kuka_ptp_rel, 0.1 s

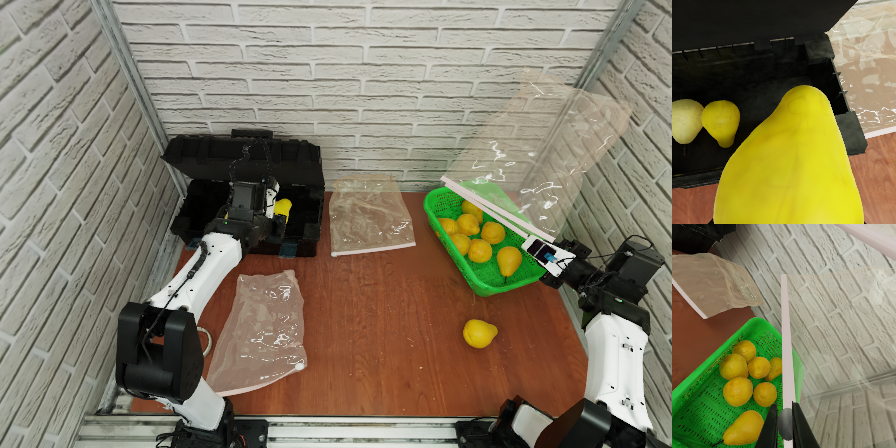R joints -34 62 50 -16 -55 -73, 329 -361 282, 88 39 -28, 45 -50 73, 10. L joints -10 92 74 -27 1 1, 446 221 197, 69 -15 -71, -21 -98 0, 50. Camera -120 64 895, 63 0 -78, 0 -100 1

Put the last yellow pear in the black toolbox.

R: GRIP(0.0)
L: PTP_REL {A1 0.21, A2 2.36, A3 1.33, A4 1.20, A5 -0.06, A6 -0.13}
L: GRIP(35.9)
